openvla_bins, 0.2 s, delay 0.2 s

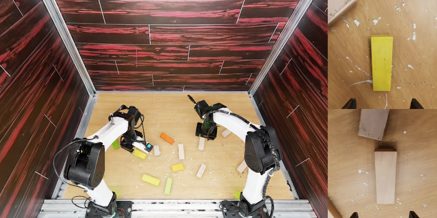R 214 157 901, -1 61 79, 96 22 -16, 49. L -153 201 866, 6 65 76, -45 69 -56, 53. Camera 881, 0 -62 -78

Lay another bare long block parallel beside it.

129 138 143 127 127 127 141 128 128 128 128 128 128 148
